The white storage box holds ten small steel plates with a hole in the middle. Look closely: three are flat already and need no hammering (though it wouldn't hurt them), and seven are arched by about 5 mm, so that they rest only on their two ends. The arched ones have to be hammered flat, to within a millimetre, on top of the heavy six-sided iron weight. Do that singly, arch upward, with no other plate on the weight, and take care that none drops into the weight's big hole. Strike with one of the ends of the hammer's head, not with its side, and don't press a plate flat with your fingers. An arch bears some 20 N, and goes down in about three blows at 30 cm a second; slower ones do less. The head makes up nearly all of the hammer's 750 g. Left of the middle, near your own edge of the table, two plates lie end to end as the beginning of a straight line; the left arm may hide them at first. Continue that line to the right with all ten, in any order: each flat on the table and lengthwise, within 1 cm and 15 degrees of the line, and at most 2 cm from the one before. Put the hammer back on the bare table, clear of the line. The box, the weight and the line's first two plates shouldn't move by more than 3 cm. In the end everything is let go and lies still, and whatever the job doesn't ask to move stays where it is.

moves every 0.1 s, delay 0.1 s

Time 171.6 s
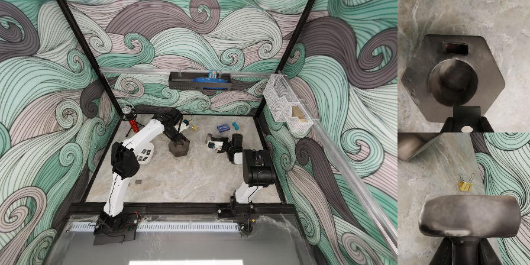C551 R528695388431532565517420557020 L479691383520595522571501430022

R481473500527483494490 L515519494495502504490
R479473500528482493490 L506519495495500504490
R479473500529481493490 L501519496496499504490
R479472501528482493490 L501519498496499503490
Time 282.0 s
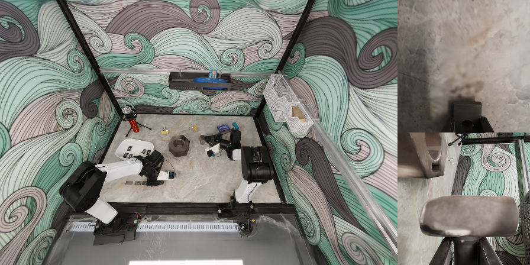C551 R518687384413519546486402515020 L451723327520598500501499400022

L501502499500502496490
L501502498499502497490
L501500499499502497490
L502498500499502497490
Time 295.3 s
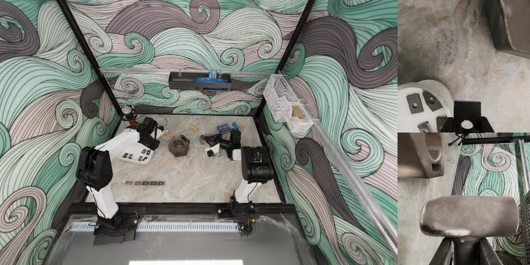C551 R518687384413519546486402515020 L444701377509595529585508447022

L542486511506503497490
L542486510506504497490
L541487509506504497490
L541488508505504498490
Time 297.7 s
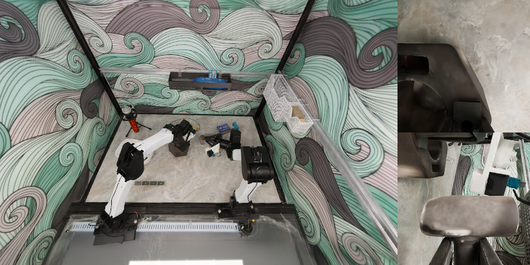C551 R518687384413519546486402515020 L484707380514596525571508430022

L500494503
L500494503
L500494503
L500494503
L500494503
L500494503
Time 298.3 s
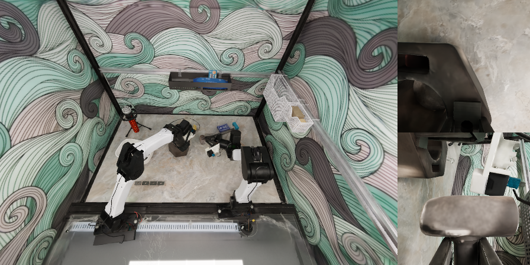C551 R518687384413519546486402515020 L484707380514596526572508431022

L500495503
L501495502
L501496502
L501496501
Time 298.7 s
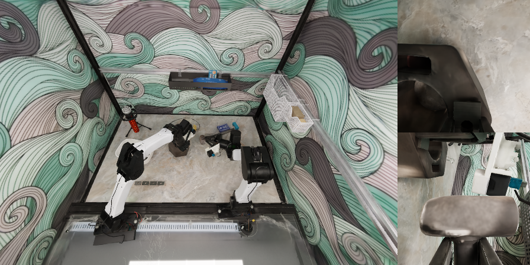C551 R518687384413519546486402515020 L485706380514595526572508431022

L500498501
hold
hold
L500500499500500500521
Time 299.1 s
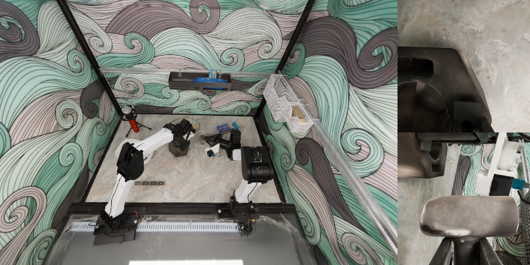C551 R518687384413519546486402515020 L485706381514595527572508431022

L500500499500500500521
L499500499500500500515
L499500500
hold
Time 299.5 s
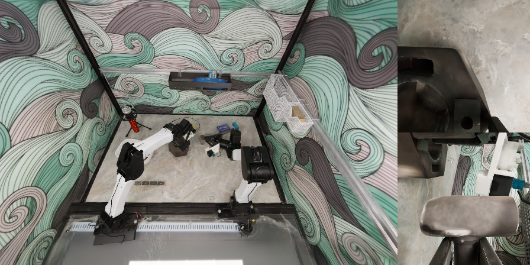C551 R518687384413519546486402515020 L485706381514595527572508431041

hold
L500485499
L499470499498500500500
L499462500
L488470503496500500500
L474493501491501502500
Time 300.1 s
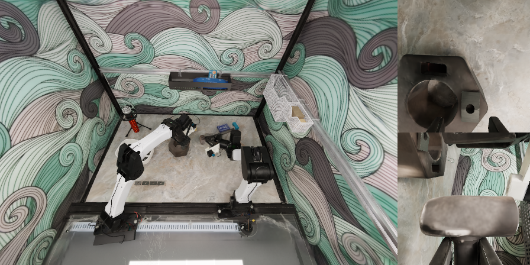C551 R518687384413519546486402515020 L486691383518593532573509432041

R488500499 L461512503488501504500
R475501499 L457519507488501503500
R466501499 L460519509490503502500
R461501498 L465518508491504501500
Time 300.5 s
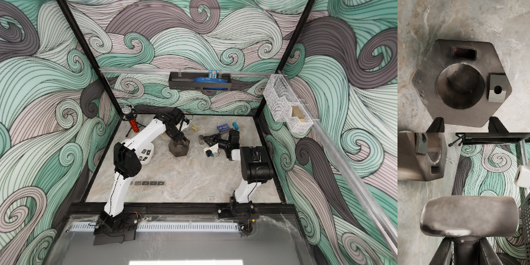C551 R513687384413520544485402515020 L473691387514596526575506434041

R464501500 L467518508491505500500
R467501504500504501490 L467518508491505500500
R468500506501505502490 L479515505492505499500
R467497507502506502490 L491513500494505499500
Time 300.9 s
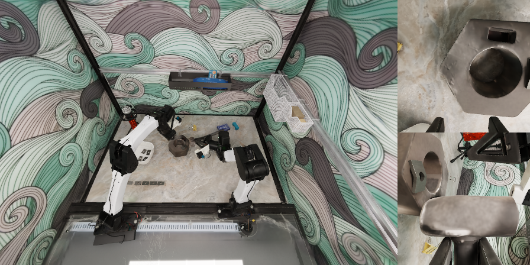C551 R500690381412522541484403518020 L461693391514597521575504434041

R466492509504506502490 L502511496495505499500
R465487511506506503490 L506510494495505499500
R477479514508505503490 L506510494496504499500
R488473517509506503490 L506510495496504499500
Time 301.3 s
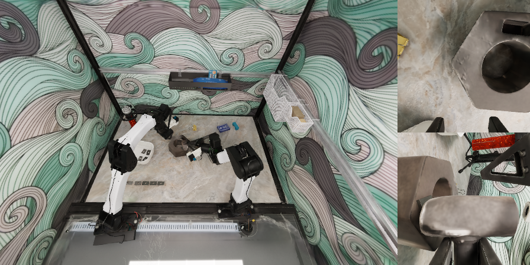C551 R489695379412526540482404523020 L459693391514597520574502433041

R497470517509505503490 L505510496496503499500
R500470517509505502490 L504509497497502500500
R500486514508504506490 L502505498
R500500512507504511490
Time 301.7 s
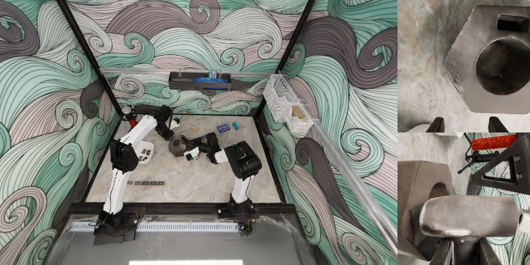C551 R488694380413526541482404522020 L460697390515598515573500431041

R499514512507504515490 L500496501
R501525508505503516490 L500496501
R504503505505503508490 L500496501
R508488503501505498490 L499496501
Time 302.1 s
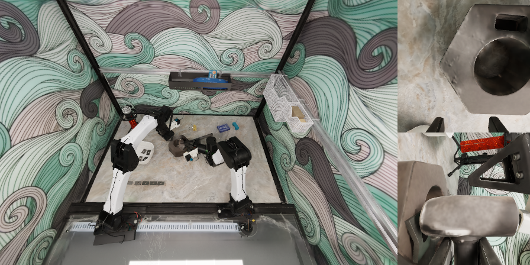C551 R485697382409509540496401514020 L461697390515598515572500431041

R509476504498507491490 L499496501
R510464505500507488490 L500496501
R508480506503506495490 L500497501
R505504508504505503490 L500497501
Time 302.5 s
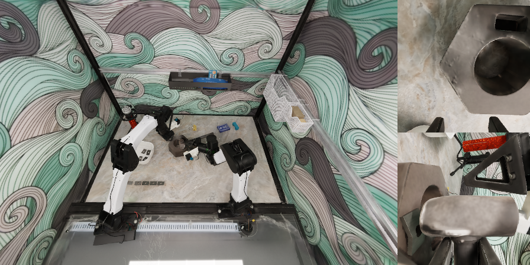C551 R487691380411519542488402518020 L461696390515598516572500431041

R503528510502504508490 L499498500
R503539508501504512490 L499498500
R505505505504504507490 L499498500
R508490505500506497490 L499498500
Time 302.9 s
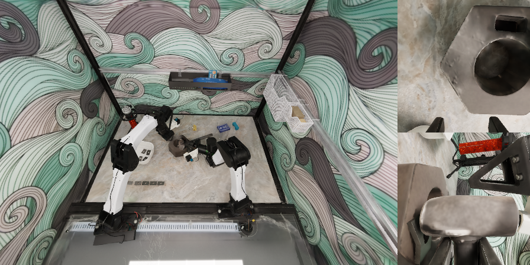C551 R485697381408507540498401513020 L461696390515598516572500431041

R509477505497507489490 L500498500
R509464505499507486490 L499498500
R507481506502506494490 L499498500
R504506508503505502490
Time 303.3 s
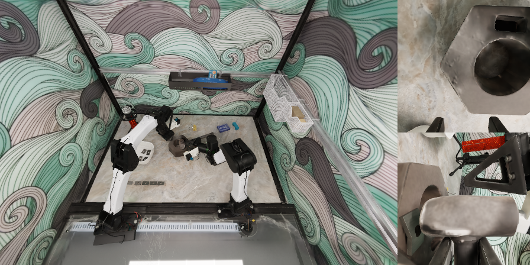C551 R487691380411518541488402518020 L461696390515598516572500431041

R502531510502505508490
R503541508501505511490
R504505506504505507490
R507490504499506497490
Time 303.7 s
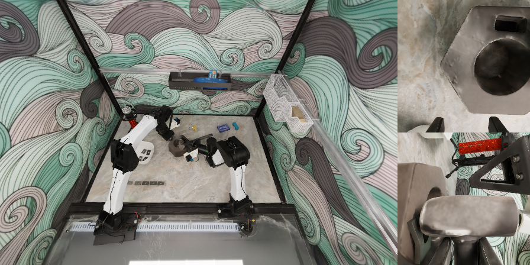C551 R485697382409507540498401512020 L461696390515598516572500431041

R509478505496507489490
R509465505499507486490
R507482505502506494490 L500502500
R504507507503505502490
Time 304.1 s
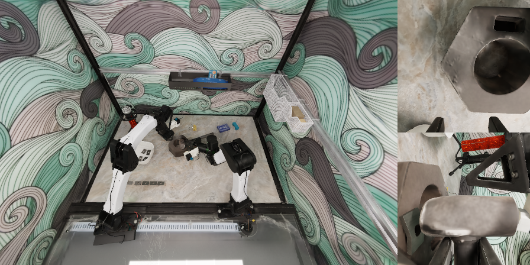C551 R487691381411518542489402518020 L461696390515598516572500431041

R502531509501504508490
R503541508500504511490
R504506505504504507490
R506491504499506497490
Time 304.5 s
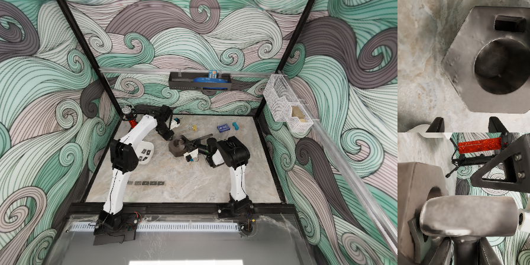C551 R486697382409507540498401512020 L461696390515598516572500431041

R508478505496507489490
R508466505498507486490
R506483505502506494490
R504507507503505502490
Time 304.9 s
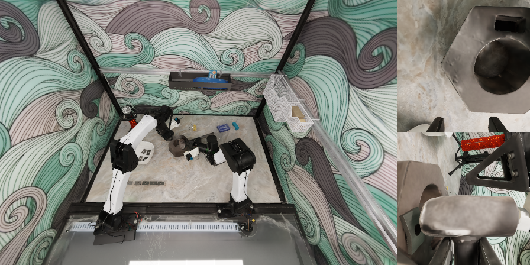C551 R487691381411517542489402518020 L461696390515598516572500431041

R503532509501504508490
R503541507500504511490
R503507504503504506490
R506492504499505496490
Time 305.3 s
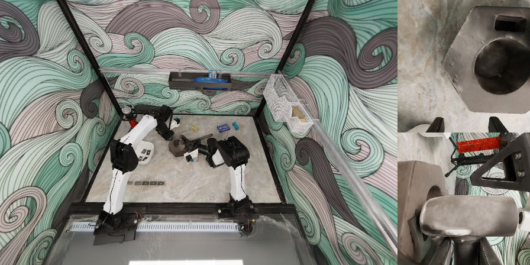C551 R486697382409506541499401512020 L461696390515598516572500431041

R507479504496506489490
R507466504498506486490
R506483505501506494490
R504506507502505502490
